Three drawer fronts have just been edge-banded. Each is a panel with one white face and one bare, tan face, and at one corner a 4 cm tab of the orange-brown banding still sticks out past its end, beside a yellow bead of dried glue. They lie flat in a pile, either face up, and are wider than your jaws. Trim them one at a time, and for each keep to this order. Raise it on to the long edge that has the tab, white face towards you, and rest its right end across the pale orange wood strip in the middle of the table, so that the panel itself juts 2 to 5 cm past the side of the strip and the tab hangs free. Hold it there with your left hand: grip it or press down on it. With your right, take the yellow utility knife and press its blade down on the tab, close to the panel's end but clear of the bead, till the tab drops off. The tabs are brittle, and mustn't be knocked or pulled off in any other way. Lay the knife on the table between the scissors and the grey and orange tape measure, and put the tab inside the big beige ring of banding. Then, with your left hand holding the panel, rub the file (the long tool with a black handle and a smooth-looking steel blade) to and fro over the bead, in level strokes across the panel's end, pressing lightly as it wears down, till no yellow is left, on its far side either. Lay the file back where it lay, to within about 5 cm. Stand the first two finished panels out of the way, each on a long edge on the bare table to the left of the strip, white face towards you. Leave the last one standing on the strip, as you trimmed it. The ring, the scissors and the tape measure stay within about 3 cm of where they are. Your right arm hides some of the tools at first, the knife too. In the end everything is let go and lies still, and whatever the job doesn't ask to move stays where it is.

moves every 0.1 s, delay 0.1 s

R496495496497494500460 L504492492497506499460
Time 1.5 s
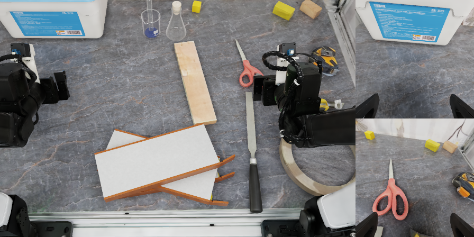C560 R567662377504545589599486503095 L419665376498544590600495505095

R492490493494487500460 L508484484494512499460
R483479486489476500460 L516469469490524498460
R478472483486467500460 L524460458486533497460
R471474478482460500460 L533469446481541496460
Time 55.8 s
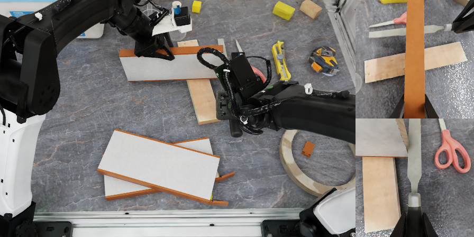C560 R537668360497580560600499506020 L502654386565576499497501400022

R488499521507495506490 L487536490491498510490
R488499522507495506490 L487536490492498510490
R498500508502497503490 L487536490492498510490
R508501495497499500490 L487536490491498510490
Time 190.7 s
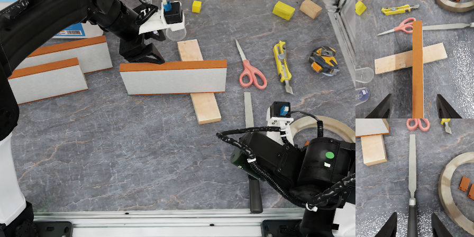C560 R550656321502577564600500496044 L496637374563577509497514401059

done
